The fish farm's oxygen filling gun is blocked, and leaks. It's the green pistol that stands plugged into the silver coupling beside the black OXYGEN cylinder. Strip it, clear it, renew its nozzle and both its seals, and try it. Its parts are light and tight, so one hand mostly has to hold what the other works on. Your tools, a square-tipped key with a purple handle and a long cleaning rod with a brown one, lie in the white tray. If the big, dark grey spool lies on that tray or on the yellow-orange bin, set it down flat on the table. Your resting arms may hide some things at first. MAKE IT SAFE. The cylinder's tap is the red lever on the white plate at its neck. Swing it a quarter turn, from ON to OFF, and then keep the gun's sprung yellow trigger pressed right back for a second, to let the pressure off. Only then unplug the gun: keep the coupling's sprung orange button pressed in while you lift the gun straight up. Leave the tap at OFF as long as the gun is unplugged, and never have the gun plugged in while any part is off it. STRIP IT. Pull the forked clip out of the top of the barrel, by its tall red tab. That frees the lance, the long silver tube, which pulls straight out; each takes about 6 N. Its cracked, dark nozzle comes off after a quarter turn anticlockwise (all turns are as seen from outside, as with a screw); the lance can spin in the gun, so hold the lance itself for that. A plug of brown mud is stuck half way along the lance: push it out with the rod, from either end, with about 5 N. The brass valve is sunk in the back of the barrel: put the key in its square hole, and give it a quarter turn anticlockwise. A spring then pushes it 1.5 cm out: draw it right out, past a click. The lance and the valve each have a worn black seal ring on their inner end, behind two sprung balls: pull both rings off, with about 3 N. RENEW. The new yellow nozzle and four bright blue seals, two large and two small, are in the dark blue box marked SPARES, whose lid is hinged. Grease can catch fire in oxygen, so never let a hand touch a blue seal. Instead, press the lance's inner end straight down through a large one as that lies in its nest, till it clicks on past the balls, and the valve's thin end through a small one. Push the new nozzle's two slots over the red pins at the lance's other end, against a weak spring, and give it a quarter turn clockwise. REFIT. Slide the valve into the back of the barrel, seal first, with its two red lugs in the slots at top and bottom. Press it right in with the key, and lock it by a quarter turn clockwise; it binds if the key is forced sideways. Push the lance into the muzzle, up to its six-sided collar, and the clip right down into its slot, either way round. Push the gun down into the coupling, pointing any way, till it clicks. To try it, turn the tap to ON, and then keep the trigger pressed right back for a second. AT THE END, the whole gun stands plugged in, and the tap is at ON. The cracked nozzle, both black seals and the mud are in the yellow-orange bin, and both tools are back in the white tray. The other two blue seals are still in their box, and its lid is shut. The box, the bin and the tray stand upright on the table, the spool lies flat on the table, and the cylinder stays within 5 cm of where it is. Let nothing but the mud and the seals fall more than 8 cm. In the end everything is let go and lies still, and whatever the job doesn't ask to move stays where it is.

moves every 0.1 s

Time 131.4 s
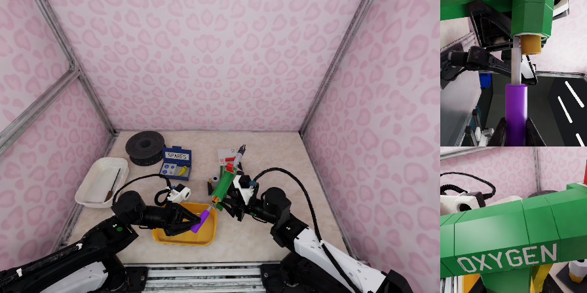C549 R503654329411514542545522587045 L488642300599499489499400508019

R511496520501510500490 L498489500503497494490
R510496519501510500490 L498490499504498494490
R509496519501510500490 L498490499504498495490
R509496519501510500490 L498490499504498495490
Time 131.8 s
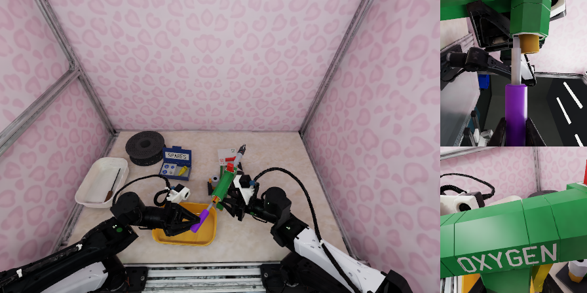C549 R503654330411514542545522587045 L488642300599498490499400508019

R510496519501510500490 L499490499504498495490
R509496518501510500490 L499490499504499495490
R507496515501508500490 L499490498504499495490
R505495511501506500490 L498491497504500495490
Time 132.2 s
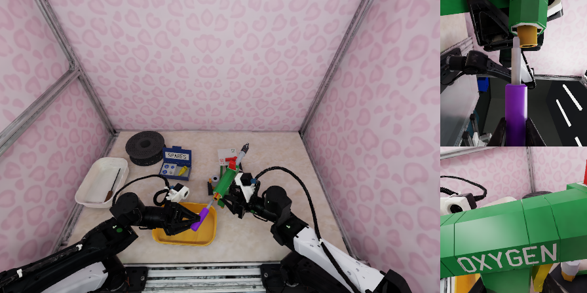C549 R504654333413514547549521585045 L488642301600497492497400507019

R503496507501505500490 L499491496504501496490
R502498504500503500490 L499493496503501497490
L500497497
L501504500
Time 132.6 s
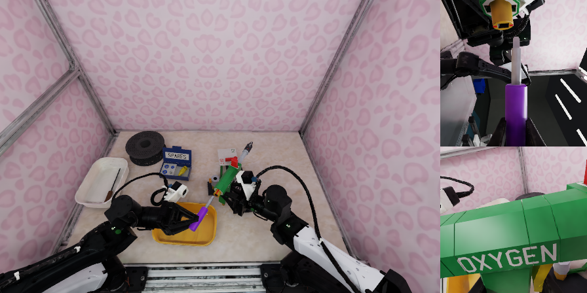C549 R506654335415515551553520582045 L488637300599491491491400501019

R498498497 L502509502496500504490
R498497497 L502509502496500504490
R499497497 L502509502496500504490
R499497498 L501508502497500503490
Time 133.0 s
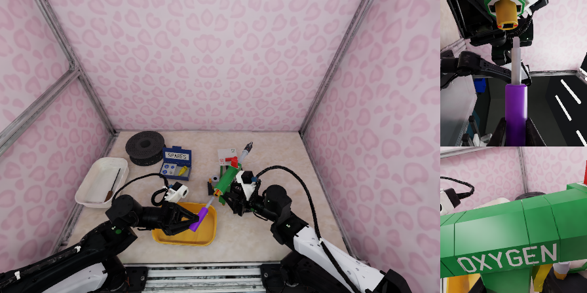C549 R506654335415515551553521582045 L488639300599492491493400503019

R499497498 L501505501
R499497498 L500502501
R499497498
R499497499
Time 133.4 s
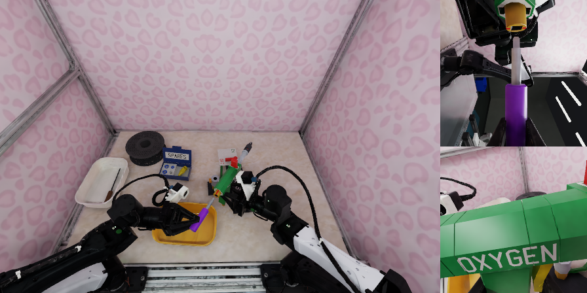C549 R506654335415515551553521582045 L488640300599494491494400505019

R500497499
R500497500
R500498500
hold
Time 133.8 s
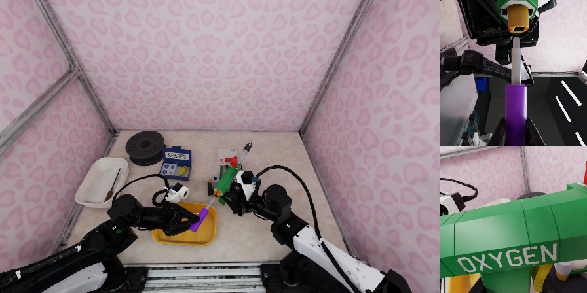C549 R505653334415515550552521583045 L488640300599494491494400505019

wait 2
L501498499
L501497499
L500497500
L500497501
L500497500
L500497500
L500497500
L500497500
L500497500
L500497500
L500497500
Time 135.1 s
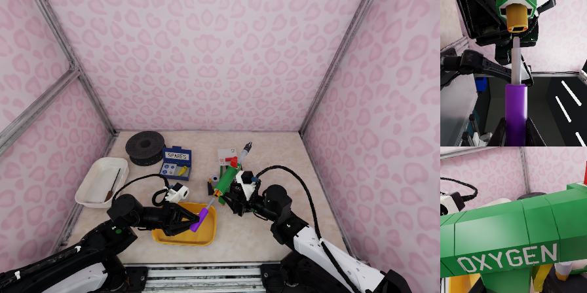C549 R505653334415515550552521583045 L488639300599494491494400504019

hold
hold
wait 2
L501501500
hold
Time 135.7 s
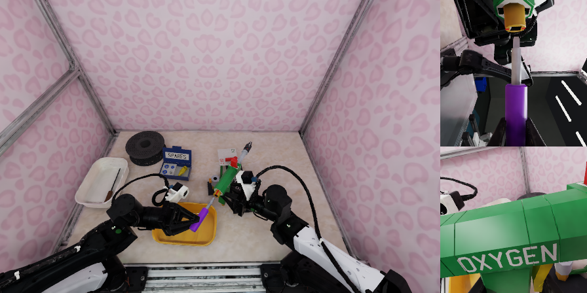C549 R505653334415514550552521583045 L488639300599494491494400504019

hold
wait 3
R498500498
R497500496500499500490
R495500495500498500490 L501502501500500501490
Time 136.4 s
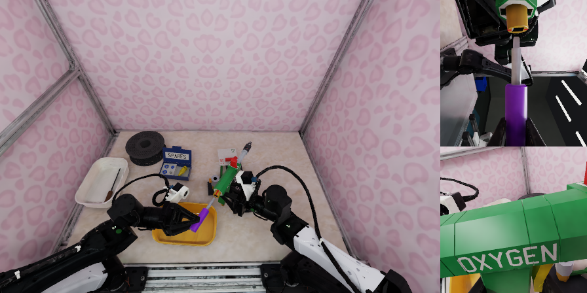C549 R505653334414514550551520583045 L488639300599494491494400504019

R494500493500497500490 L501504500499500502490
R494499494501498501490 L500513501500500506490
R494497495502499502490 L500521501500500511490
R496495496503501504490 L498523500505499521490
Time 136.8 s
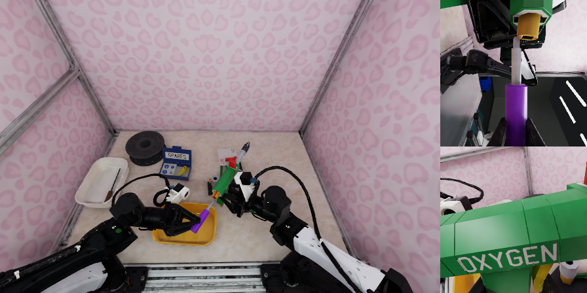C549 R503652333413512548550520584045 L489642300600500491500400503019

R497495496504502505490 L495522499509499529490
R498500496503503505490 L494512500515499531490
R501507496502504503490 L494512499518501532490
R500513495500501500490 L499509504512500521490
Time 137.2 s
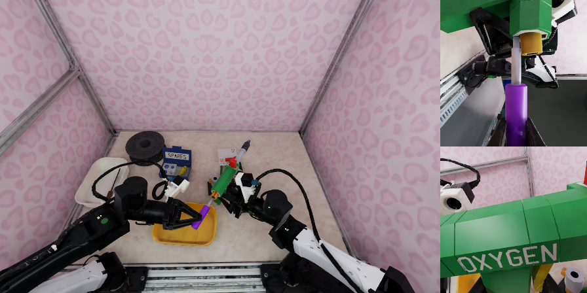C549 R502647331413503550550519585045 L489638302597524494523404487019

R498518492498498497490 L504500510508500508490
R496520491497496496490 L504494509502500496490
R495519489497495496490 L505486509498500489490
R494518488497494496490 L503483507495500483490
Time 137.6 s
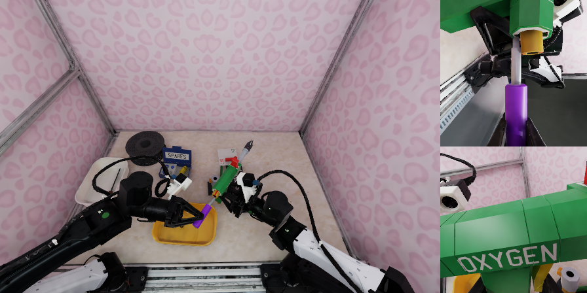C549 R503647332415503553552519583045 L490638302596526493524404487019

R494519488497494496490 L502483507494500478490
R493520486497492495490 L501489507494499478490
R492520486497492495490 L499493506493499481490
R492519485497492495490 L499498508495497488490
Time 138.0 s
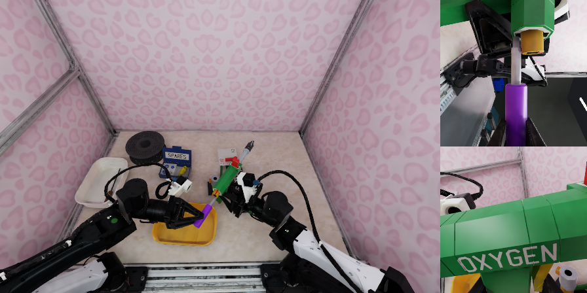C549 R503648333416503553553520583045 L490639302599509490509401495019

R492517486498492496490 L499503509496496494490
R492514487498492496490 L500501510498495496490
R493511488499493497490 L500499511500495496490
R492509488499493497490 L500498511502495497490
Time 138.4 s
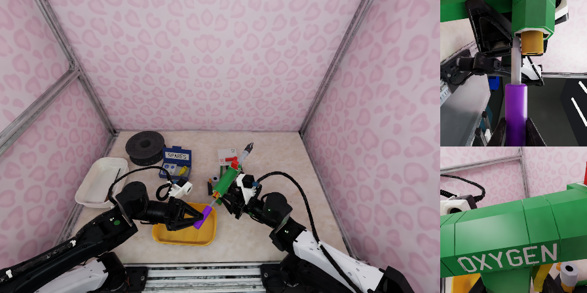C549 R503650332415505553553520582045 L490640302599507489507400500019

R492509488499493497490 L500498511502495497490
R492508489499493497490 L500497511503495497490
R493508489499493497490 L500497511502495497490
R493508489499493497490 L500497511503495497490
R493508489499493497490 L500498511503495497490
R492508489499493497490 L500498511503495497490
R492508489499493497490 L500498511503495497490
R493508489499493497490 L500498511503495497490
R493508489499493497490 L500498511503495497490
R492508488499493497490 L500498511503495497490
R493508489499492497490 L499494509502495495490
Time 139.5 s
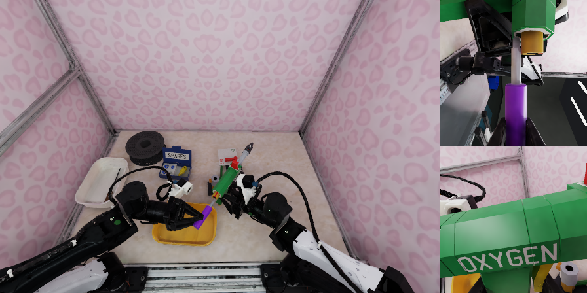C549 R503650332415505553553520582045 L490640302599507489507400500019

R494508490499492497490 L499491507502495493490
R495508493499492497490 L497490503501496491490
R497508497499493497490 L496488499501497489490
R500508502499495497490 L495489497500497489490
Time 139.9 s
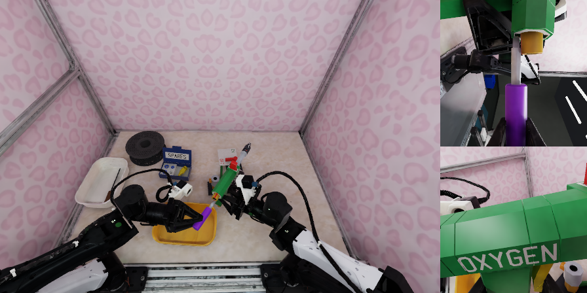C549 R503651331413506549549521585045 L490640301599503488503400503019

R504507508499498498490 L494489496500498489490
R508504513500502498490 L494489497501498489490
R510502517500506499490 L494490497501498490490
R510502518500508499490 L495491497502498492490
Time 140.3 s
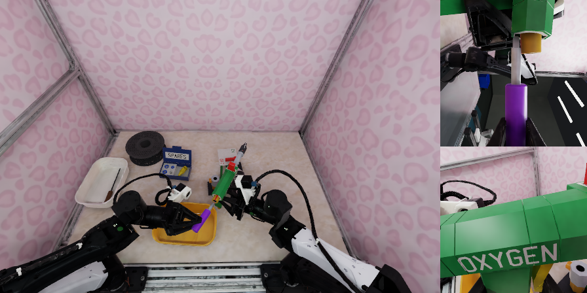C549 R503652330410506543544521588045 L489641300599498489498400507019

R509502518499509499490 L496493498503498495490
R509502517499509499490 L496493499503498496490
R509502517499509499490 L496493499503499496490
R509503517499509498490 L496494499503499496490
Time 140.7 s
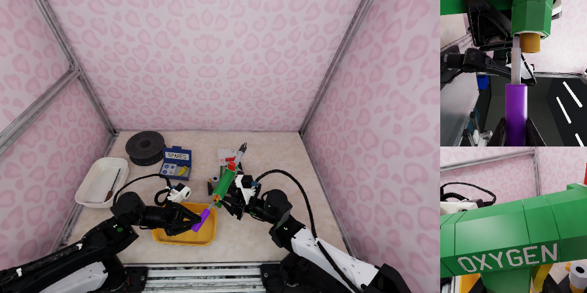C549 R503652331410506544544520588045 L489641300599497490497400507019

R509503517499509498490 L496494498503499496490
R508502515499508498490 L496494498503500496490
R506502512499507499490 L496494497504500496490
R504501509499505499490 L497494496504501496490
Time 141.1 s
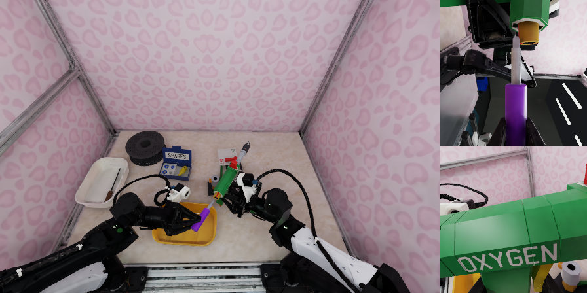C549 R504652333412507548548520585045 L489641301600496491497400507019

R503500506499503499490 L498494496503501497490
R502500503 L499494497503501497490
R500496500
R498491498502499502490 L501509501497501503490
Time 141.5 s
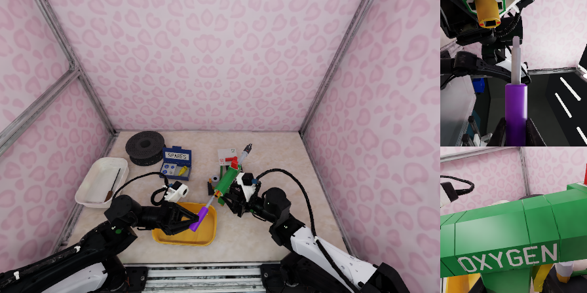C549 R505655335414511551552521583045 L488636299599490490490400500019

R498489498503499503490 L502511502496500504490
R498490498503499503490 L502511502496500504490
R499491498503499503490 L502510502496500504490
R499492498502499503490 L501509502496500504490
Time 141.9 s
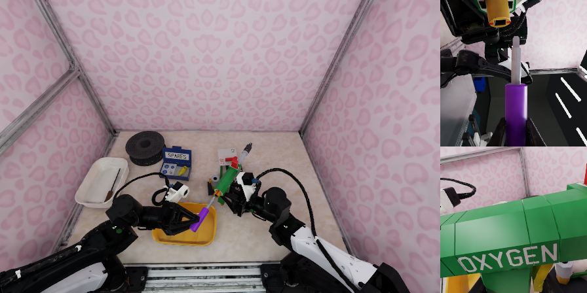C549 R505654335414510551552521583045 L488638300599492490492400502019

R499492498502499502490 L501506501497500503490
R499494498 L500503500
R500496499
R499498499
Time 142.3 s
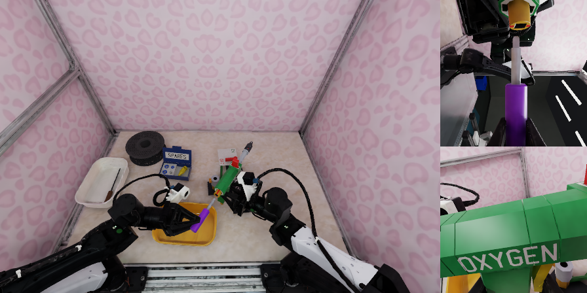C549 R505653335414508551552520583045 L488640300599494490495400505019

L500498500
L500498500
L500498500
L500498500
L500498500
L500498500
L500498500
L500498500
L499496500502499498490
L499494500
L499494500
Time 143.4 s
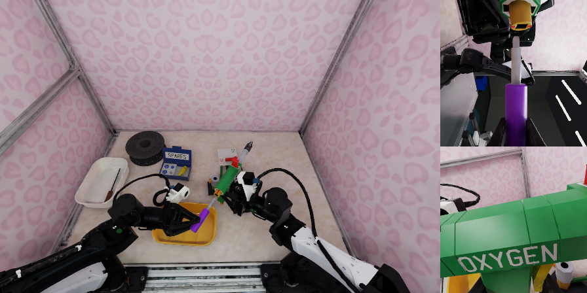C549 R505652335414508551551520584045 L488639300599494490495400505019

L499495500
L499495501
L500496501
L500496501
L500496501
L500496500
L500497500
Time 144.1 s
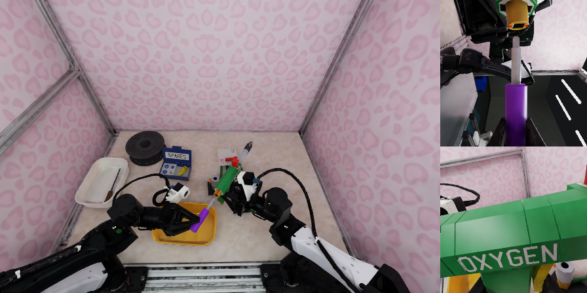C549 R505652335414508551551520584045 L488639300599493490494400504019

L500497500
L500498501
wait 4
R499500499
R497500497500498500490
R495501494 L500501500500500501490
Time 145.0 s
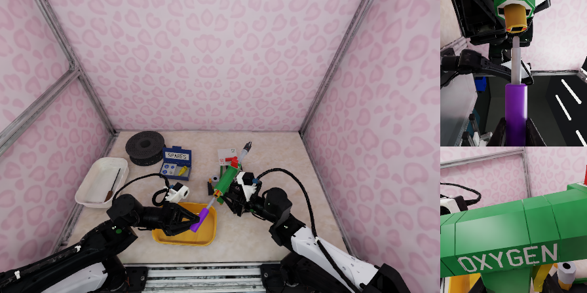C549 R504652334413508550550520584045 L488639300599493490493400503019

R494501493500497500490 L500503500
R494500494 L501513501500500507490
R496500496 L501522501499500512490
R499498498502503501490 L499526500503500522490
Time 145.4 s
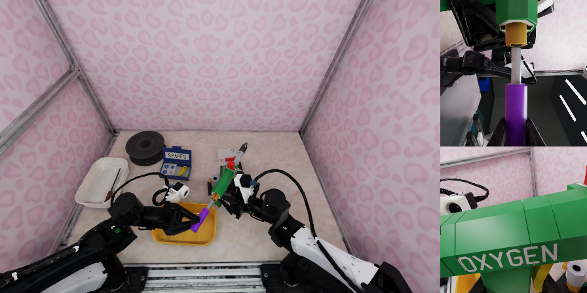C549 R502652331412508546546520586045 L488639300600498491498400500019

R501496499503505502490 L496527498507499530490
R503496500503506502490 L496521499512499534490
R503497498503505502490 L495519500516500534490
R501502495502501501490 L500511507512499522490
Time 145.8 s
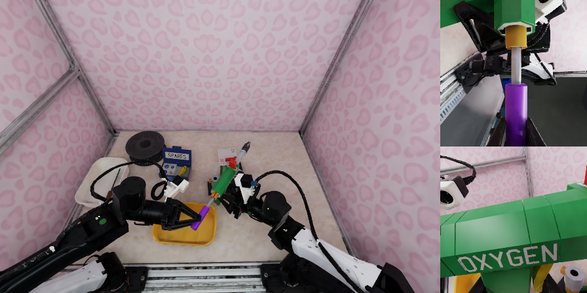C549 R502649332414503551550519584045 L489636301597522493521403486019

R498508491501498499490 L505502512508499509490
R496512489500495498490 L506499512502499498490
R495513487500494497490 L507492510498500491490
R494513486500493497490 L505489508495501484490
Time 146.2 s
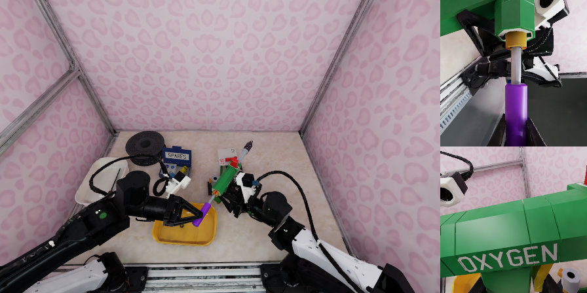C549 R503648332415502553552519583045 L490636303597523494522404484019

R494513486500493497490 L503490506493501480490
R495514487500493497490 L501494505492501481490
R495514487500493497490 L500498504491500483490
R495514487500493497490 L500504504492499490490
